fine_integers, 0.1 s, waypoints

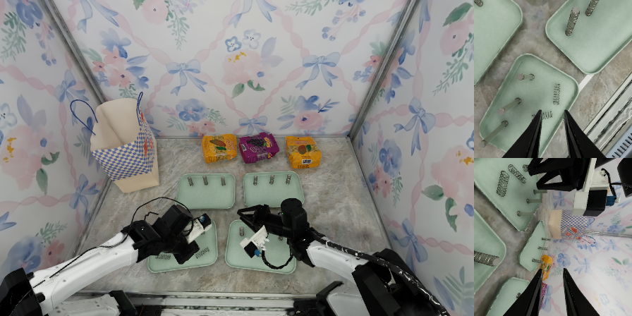R 261 -60 153, 43 87 -25, 10 22 97, 31. L 190 105 93, 24 -33 -91, -81 -59 -1, 32. Camera -103 -56 878, 64 1 -76, -3 -100 -3
26129,-6012,15337,5133,22205,17239,3056,19000,10477,9307,25871,-13203,5564,3205

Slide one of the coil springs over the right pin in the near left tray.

26080,-5962,15383,4615,22174,16977,3054,18395,10293,8307,25516,-13554,5500,3338
